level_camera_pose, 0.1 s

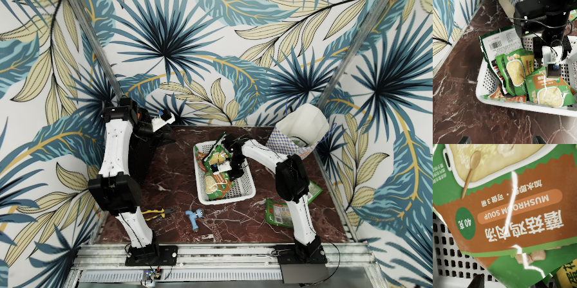R 89 818 443, -16 98 -14, -22 10 97, 37. L -174 567 494, 75 60 29, 32 6 -95, 50. Camera 880, 2 78 62, 100 -2 0
R522704361484598486478510597037 L457642374575560529532506405050

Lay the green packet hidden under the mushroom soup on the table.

R522706359484597481477515596037
